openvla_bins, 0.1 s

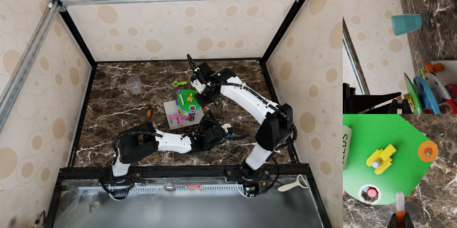R 152 -59 878, -8 26 96, 85 -49 21, 9. L 180 -5 856, 23 -74 64, -21 60 77, 6. Camera 923, -2 -47 -88

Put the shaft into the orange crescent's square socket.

128 128 128 128 128 128 65 127 127 128 129 128 127 0
